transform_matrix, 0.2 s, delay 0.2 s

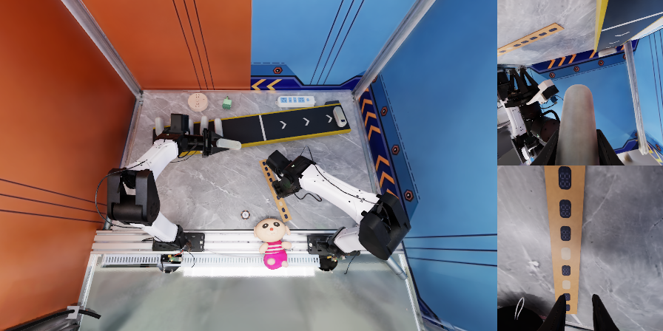R 203 -110 70, 0 -1 -100, 41 -91 1, 26. L 360 126 162, 12 -95 -28, 97 5 24, 34. Camera 5 33 853, 36 0 -93, 2 -100 0
right matrix: 0.912 0.410 0.001 0.203 0.410 -0.912 -0.011 -0.110 -0.004 0.010 -1.000 0.070; gripper: 0.026
left matrix: 0.215 0.970 0.115 0.360 0.299 0.047 -0.953 0.126 -0.930 0.240 -0.280 0.162; gripper: 0.034

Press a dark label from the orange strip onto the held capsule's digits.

right matrix: 0.931 0.364 -0.006 0.189 0.364 -0.931 -0.012 -0.094 -0.010 0.009 -1.000 0.038; gripper: 0.025
left matrix: 0.148 0.987 0.058 0.350 0.187 0.030 -0.982 0.123 -0.971 0.156 -0.180 0.180; gripper: 0.015
